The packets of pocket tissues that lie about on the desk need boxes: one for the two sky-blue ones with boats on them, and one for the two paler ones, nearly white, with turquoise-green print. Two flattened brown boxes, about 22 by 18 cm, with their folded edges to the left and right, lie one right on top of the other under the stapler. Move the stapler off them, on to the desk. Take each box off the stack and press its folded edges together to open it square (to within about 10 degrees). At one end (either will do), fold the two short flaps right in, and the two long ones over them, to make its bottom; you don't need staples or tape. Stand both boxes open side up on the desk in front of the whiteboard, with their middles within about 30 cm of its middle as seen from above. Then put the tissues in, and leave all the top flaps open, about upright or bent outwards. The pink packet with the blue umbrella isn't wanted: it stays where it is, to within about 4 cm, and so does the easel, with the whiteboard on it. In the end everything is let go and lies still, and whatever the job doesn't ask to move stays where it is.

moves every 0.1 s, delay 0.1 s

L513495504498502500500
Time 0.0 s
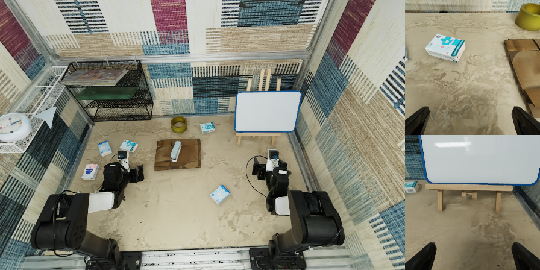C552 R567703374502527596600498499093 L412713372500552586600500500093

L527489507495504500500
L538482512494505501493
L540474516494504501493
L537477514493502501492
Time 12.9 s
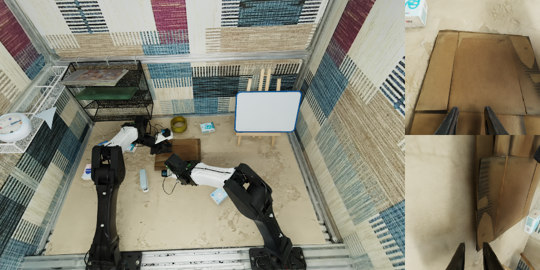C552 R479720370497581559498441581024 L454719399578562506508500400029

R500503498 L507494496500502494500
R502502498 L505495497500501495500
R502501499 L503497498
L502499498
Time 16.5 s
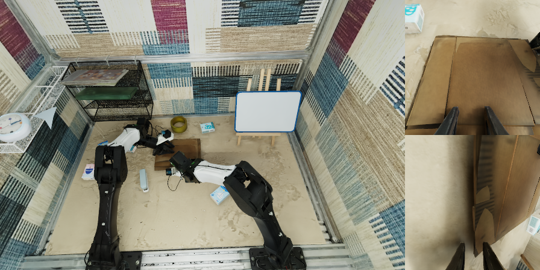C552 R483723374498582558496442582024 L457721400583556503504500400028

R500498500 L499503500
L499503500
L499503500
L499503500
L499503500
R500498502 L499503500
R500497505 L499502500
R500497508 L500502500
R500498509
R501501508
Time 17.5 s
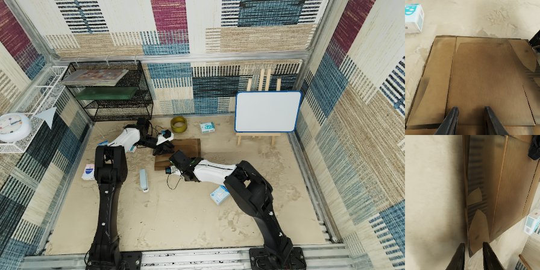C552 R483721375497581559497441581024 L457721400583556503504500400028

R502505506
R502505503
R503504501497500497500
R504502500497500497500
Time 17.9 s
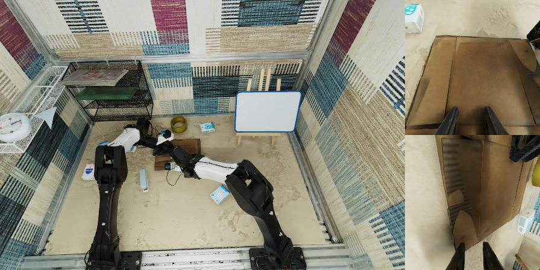C552 R482718378496580560498439580024 L457721400583556503504500400028

R504501499497500497500
R505502499497500497500
R505501500497500497500
R502502499497500497500
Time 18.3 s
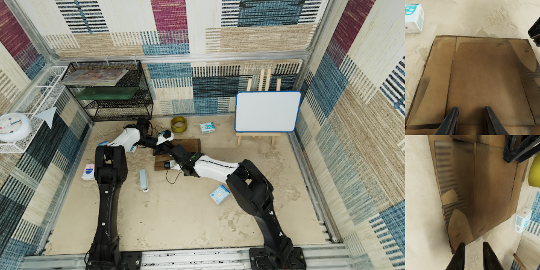C552 R482717379496580560498440580024 L457721400583556503504500400028

R499503499497500497500
R488507496497500497500
R479512494497500497500
R473517492497501496500
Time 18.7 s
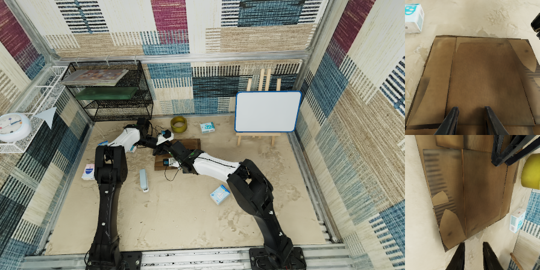C552 R480713381495579561498439579024 L457721400583556503504500400028

R471520488496501496500
R481519488496501495500
R487517491497502495500
R492516494497503495500
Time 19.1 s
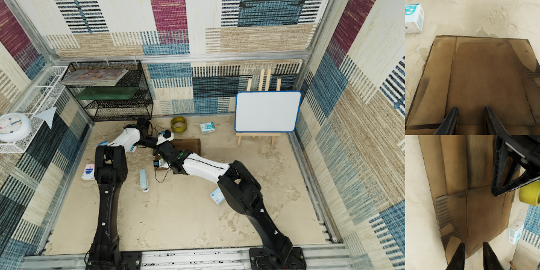C552 R469714380493580560497440580024 L457721400582556503504500400028

R490516495498503495500
R490517493498502495500
R495517492497502495500
R500518495497501495500
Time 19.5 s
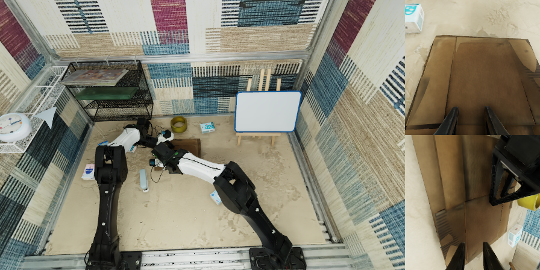C552 R465714380494580560498440580024 L457721400582556503504500400028

R504518499498502495500
R504519501498502495500
R505519503498501495500 L500499499
R506520505498499495500 L499497499
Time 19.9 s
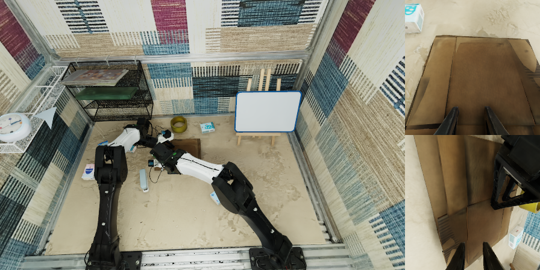C552 R464715381494580560498440580024 L457721400582556503504500400028

R507519504498499495500 L499497499
R505518502498499496500 L500497499
R504517501498500497500 L500497499
R503517499498500497477 L500497499
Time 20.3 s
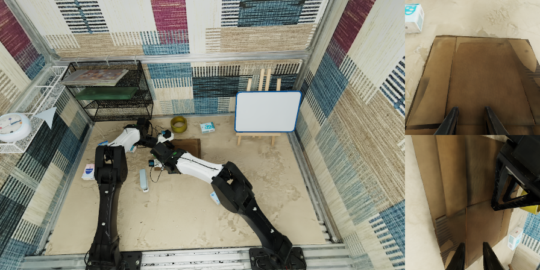C552 R464716381495580560496440580024 L457721400582556503504500400028

R503518498498500497477 L500497499
R502518498498500497492 L500497499
R503516498498500497500 L500497499
R503512498 L500497499
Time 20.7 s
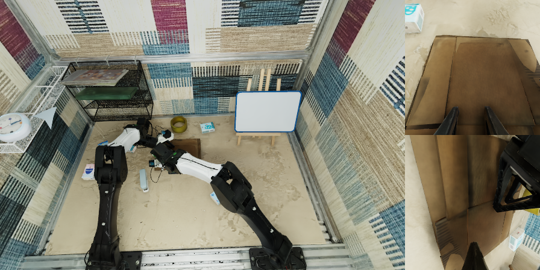C552 R464718381495581559496441580000 L457721400582556503504500400028

R502505499 L500497499
R502501499 L500497499
R502501499 L499497500
R502501499 L500497499
R502501499 L500497499
L500497499
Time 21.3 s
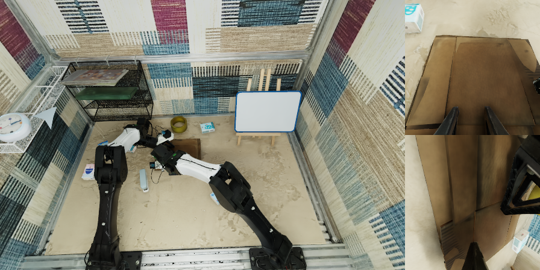C552 R464720381496581558495442581000 L457721400582556503504500400028

L500497500
L500497499
L500497500
L500497499
L500497499
L500497499
L500497499
L500497500
R511497492500501500515 L500499499
R521495483500502500515 L500500500
R532492480501502501517
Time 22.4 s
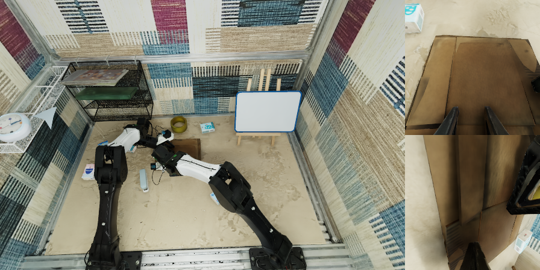C552 R466722380497581558495442581009 L457721400582556503504500400028

R536491480500502501506
R523491490
R517491498502501504500
R512487503503501506500
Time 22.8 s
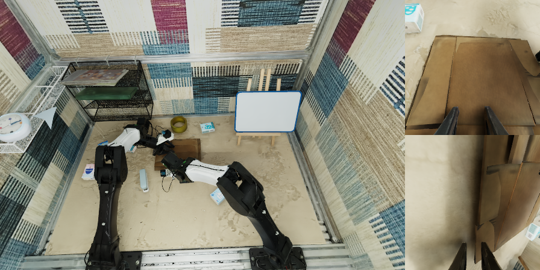C552 R478724373502583556493445583020 L457721400582557503504500400028

R514485501503500506500
R511485501503500505500
R502488504503499505500
R495491506503499505500
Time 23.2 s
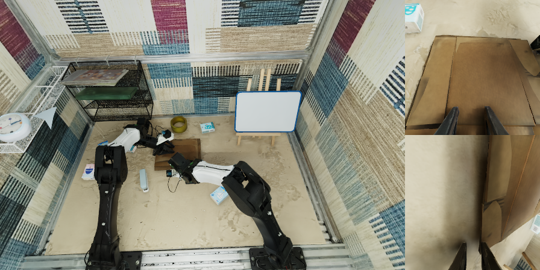C552 R485725372502583556495444583020 L457721400582557503504500400028

R493491507503499505500
R494491507502499504500
R495492506501499504500
R495492504501499503500
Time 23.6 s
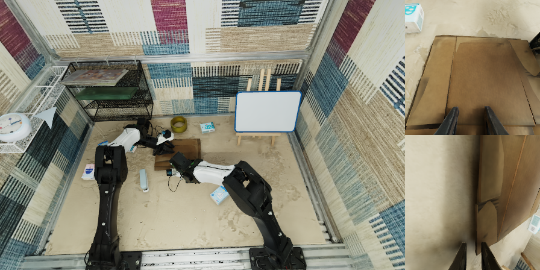C552 R484724373501582557495443582020 L457721400582557503504500400028

R494492506501499503500
R493492507501499503500
R493492510501499503500
R493492512501500504500
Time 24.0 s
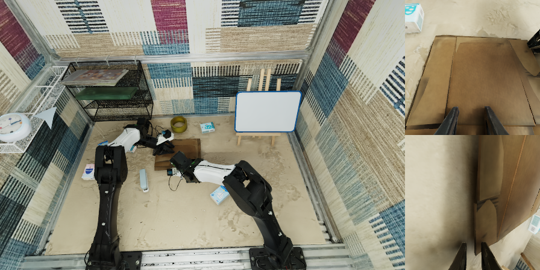C552 R485724374501582557495443582020 L457721400582557503504500400028

R492492511501500504500
R492494509501499503500
R492496506
R492497505
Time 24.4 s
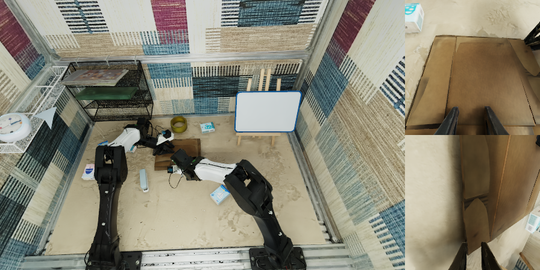C552 R485723376500582558496442581020 L457721400582557503504500400028

R491497505
R492497505
R493498504
R496499502
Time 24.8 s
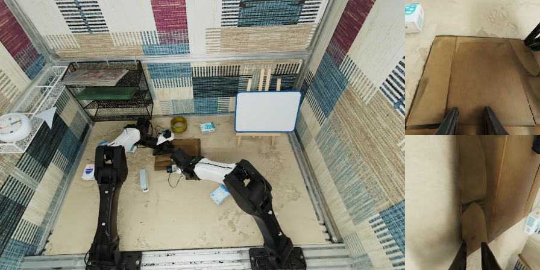C552 R484722377499582558495442581020 L457721400582557503504500400028

R497498502
R497498502
R498498502
R498498502
R498498502
R498498502
R498498502
R498498502
R498498502
R498498502
R499498502
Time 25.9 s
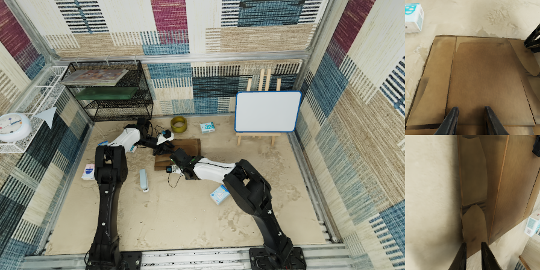C552 R483723377498582557495443582020 L457721400582557503504500400028

R499497496
R499496492
R500496491
R502498490
R502499487
R503500486
R505501488
R508502490
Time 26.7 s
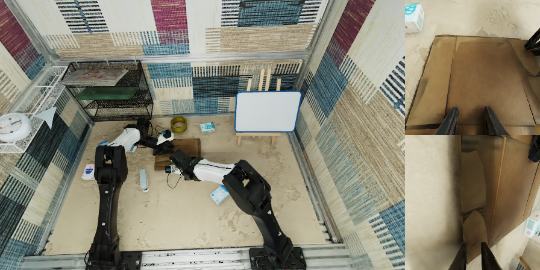C552 R482723377496581559497441581020 L457721400582557503504500400028

R509501492499501497500
R510502493498501497500
R510502493498501497500
R510502492498501497500
R509502492498501497500
R509502492498501497500
R510502493498501497500
R509502493498501497500
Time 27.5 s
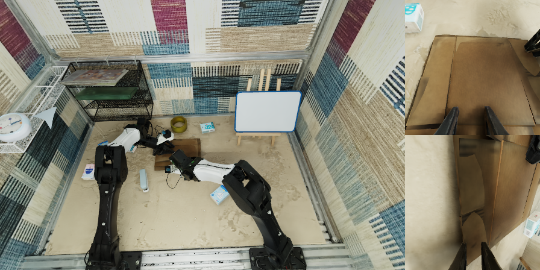C552 R482723377496580559498440580020 L457721400582557503504500400028

R507500494498500497500
R504497496
R502495498
R501496499
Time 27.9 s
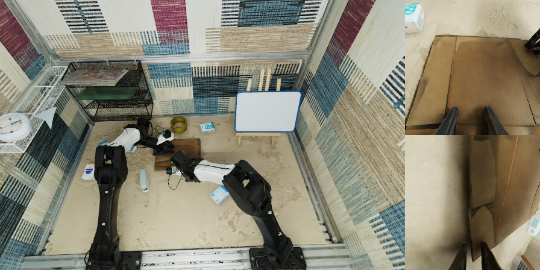C552 R484724375498581558497442581020 L457721400582557503504500400028

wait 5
R499502500
R499503500
R499503501
R499503503
R499503505
R499503506
R499502507
R498502507
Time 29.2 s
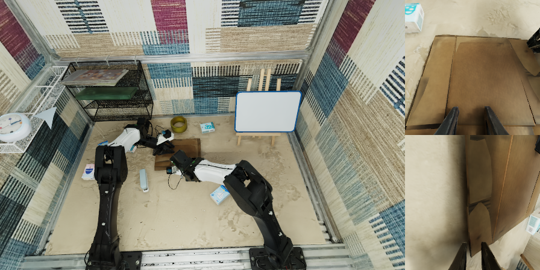C552 R484723375498581558497442581020 L457721400582557503504500400028

R497502506
R497502506
R496500506
R496498507
R496495507
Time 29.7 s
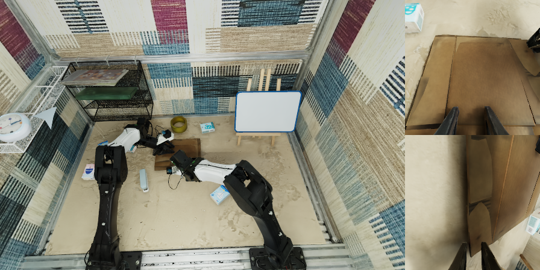C552 R484723375498581558496442581020 L457721400582557503504500400028

R496493508
R497493508
R497493507
R497495506
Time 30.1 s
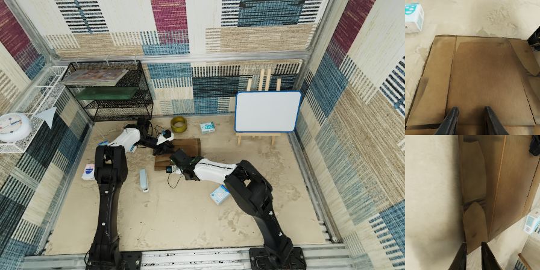C552 R484721376499581558496442581020 L457721400582557503504500400028

R497496506
R496496506
R496496506
R496496506
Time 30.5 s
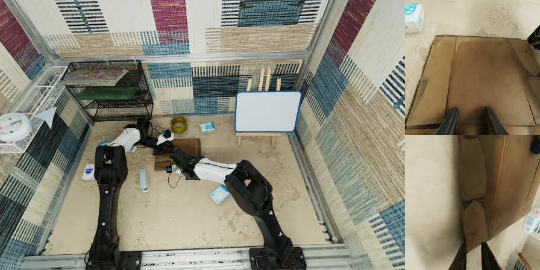C552 R484721376499582558496442582020 L457721400582557503504500400028

R496496506
R496497505
R497500503
R498503500
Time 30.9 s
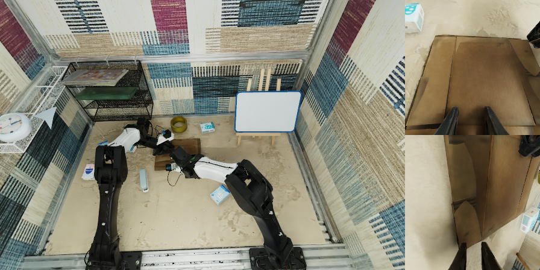C552 R483719377498581559497441581020 L457721400582557503504500400028

R499504499
R500504499
R500504499
R500504500
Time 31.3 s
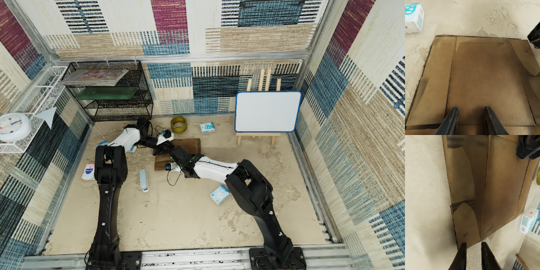C552 R483719377497581558496442581020 L457721400582557503504500400028

R501504500
R501504500
R501504500
R501503500
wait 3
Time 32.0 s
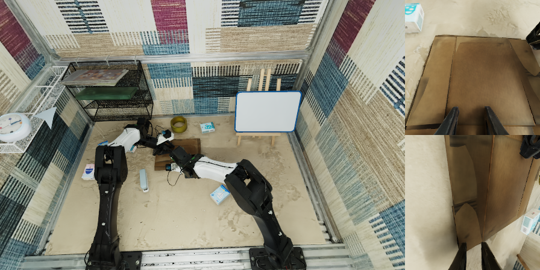C552 R483720377498581558496442581020 L457721400582557503504500400028

hold
R500502493
R500504486
R501508484
R502511485
R499505492
R496499499503501503500
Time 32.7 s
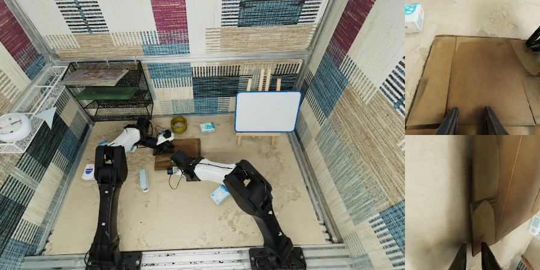C552 R485724374500583556495444583020 L457721400582557503504500400028

R496496501503501503500
R498497500503501502500
R498498502
R499498504
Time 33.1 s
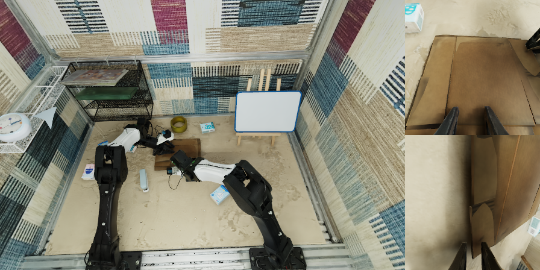C552 R484724375498582557495443582020 L457721400582557503504500400028

R499498505
R499498507
R498498509
R497497508
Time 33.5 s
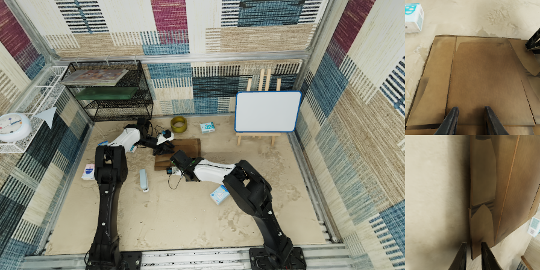C552 R484724375498582557496443582020 L457721400582557503504500400028

R498497508
R498497507
R497498505
R498498503
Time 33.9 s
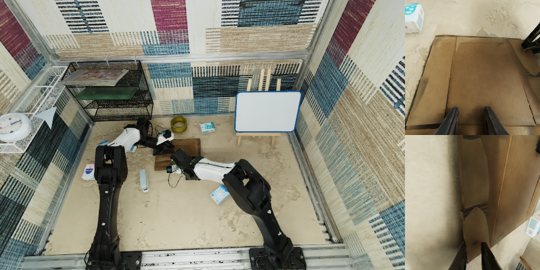C552 R483724377498582558496442582020 L457721400582557503504500400028

R498498502
R498498502
R498498502
R498498502
R498498501
R499499501
R499499501
R499499502
R499499501
R499499501
R499499501
R499498502
R499497503
R499495504
R499494504
R499492504
R499491504
R500489503
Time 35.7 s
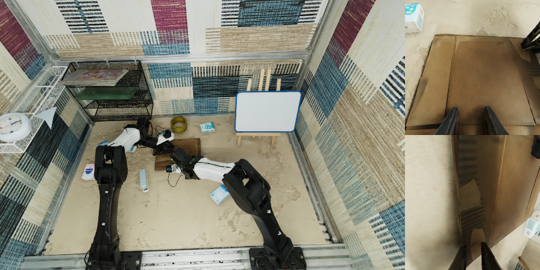C552 R483723378498581558495442581020 L457721400582557503504500400028

R500488503
R500489503
R500490503
R500491503
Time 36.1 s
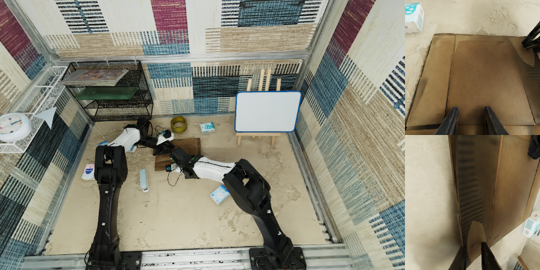C552 R483722378498582558495442581020 L457721400582557503504500400028

R501491503
R501492503
R501492503
R501492503
R501493503
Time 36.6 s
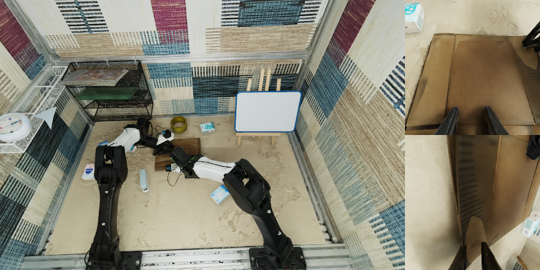C552 R483722378498582558495442582020 L457721400582557503504500400028

R501493502
R500494501
R500495501
R500495501
R500495500
R500495500
R500496500
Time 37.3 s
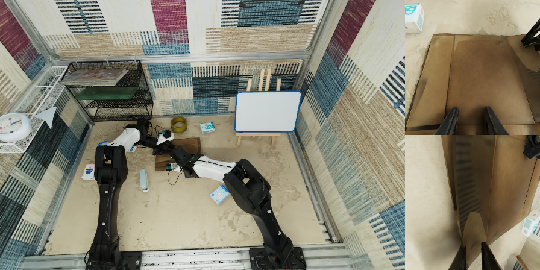C552 R483721379498582558496442581020 L457721400582557504504500400028

R500496500
R500498500
hold
hold
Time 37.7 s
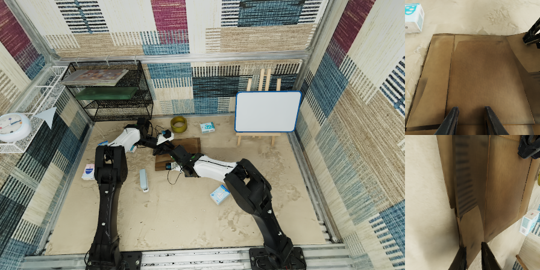C552 R483720379498581558496442581020 L457721400582557504504500400028

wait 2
R490502499
R480502499
R469502499
R462509499
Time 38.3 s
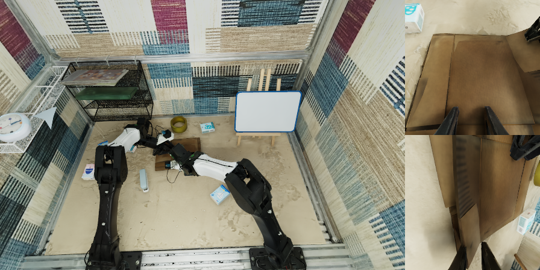C552 R482717380498581559497441581020 L457721400582557504504500400028

R468516495
R473521492
R480522492497501497500
R483525492496501496500
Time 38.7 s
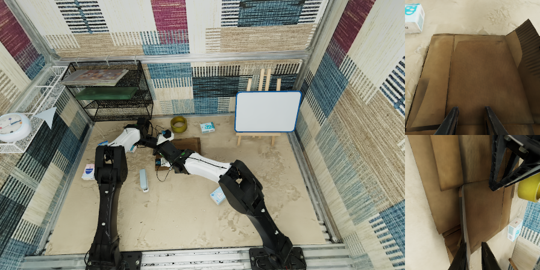C552 R471713382494579562499438579020 L457721400582557504504500400028

R487530488494500494500
R493531485493500493500
R497530486493500492500
R501530486493500492500
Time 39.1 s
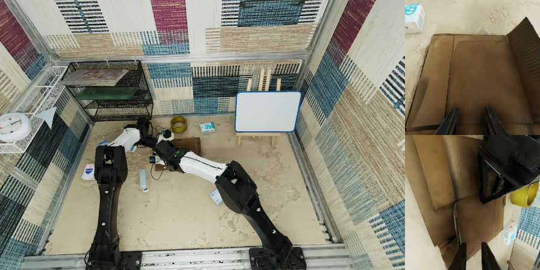C552 R465711383493578563501437578020 L457721400582557504504500400028

R502530489494500492500
R502533491494500492500
R502536493494499492500 L499499499
R502539494494499493500 L499498499
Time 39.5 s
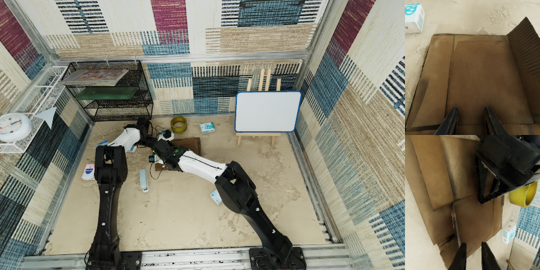C552 R465710383494578562501437578020 L457721400582557504504500400028

R503540494494499493500 L499497499
R503538494494499493500 L499497499
R502535493494499493500 L499497499
R501533493495499494480 L499498499
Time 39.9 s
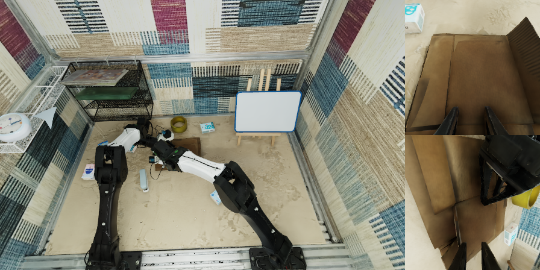C552 R465712383494578562500438578020 L457721400582557504504500400028

R502532492495499494480 L500497499
R503533492495499494494 L499498499
R504530493495499494500 L499497500
R503521494496499496500 L500497500
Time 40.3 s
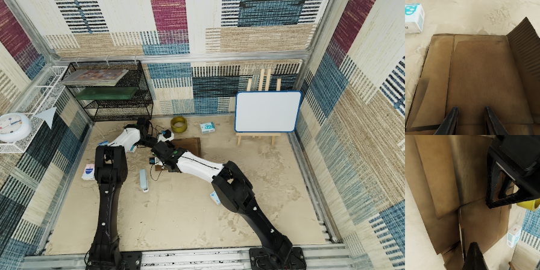C552 R465716383496579561499439579000 L457721400582557504504500400028

R502512495497499497500 L500498499
R502505495 L499498499
R501503496 L499498500
R500502496 L500498499
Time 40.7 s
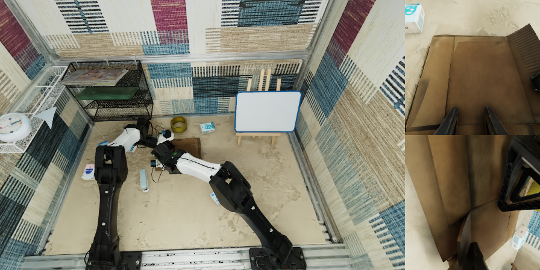C552 R466719383498581559498441581000 L457721400582557504504500400028

R500502497 L500498499
R500502497 L500498499
R500501498 L500498499
L500498499
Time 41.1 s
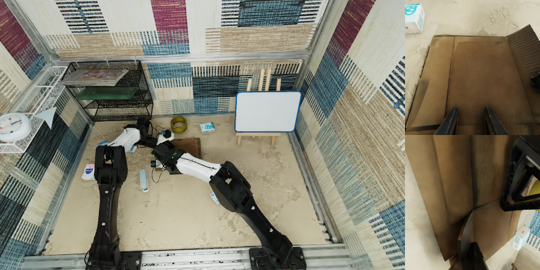C552 R466720382498581558497442581000 L457721400582557504504500400028

L500498499
L500498500
L500498499
L500498499
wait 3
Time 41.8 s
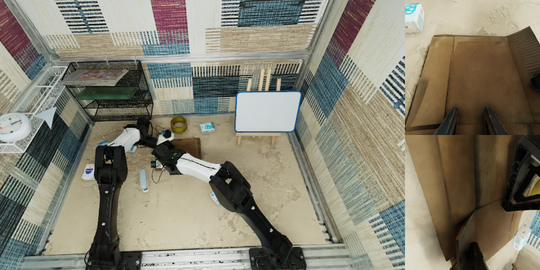C552 R466720382498581558497442581000 L457721400582557504505500400028

hold
R500490495
R500482490
R500476485500500500514
R501469482501501501509
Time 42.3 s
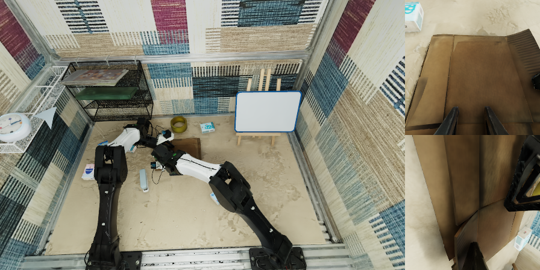C552 R466721380499582557495443582001 L457721399582557503505500400028

R501470484502501503523
R502473489503502504515
R502476498504503504509
R501478503504504505500
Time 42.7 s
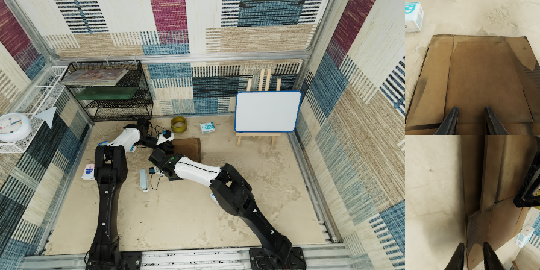C552 R466719373500584555492445583025 L457721399582558503505500400028

R500484510504503505500
R500490514504503504500
R499493517505503504500
R499493517505503504500
